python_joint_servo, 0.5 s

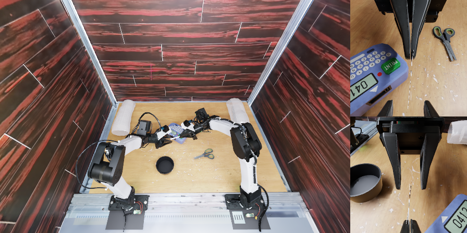R joints 25 121 85 -31 -67 -63, 339 20 113, -24 90 -37, 97 25 -3, 0. L joints -13 93 47 -4 50 42, 321 96 103, 21 -84 -49, -97 -25 2, 31. Camera -127 58 876, 63 0 -77, -1 -100 -1
right.servo_j([0.442, 2.110, 1.485, -0.536, -1.161, -1.105])
right.gripper.move(0.000)
left.servo_j([-0.225, 1.617, 0.816, -0.076, 0.879, 0.736])
left.gripper.move(0.031)

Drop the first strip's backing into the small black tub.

left.servo_j([-0.225, 1.600, 0.820, -0.095, 0.875, 0.736])
left.gripper.move(0.032)
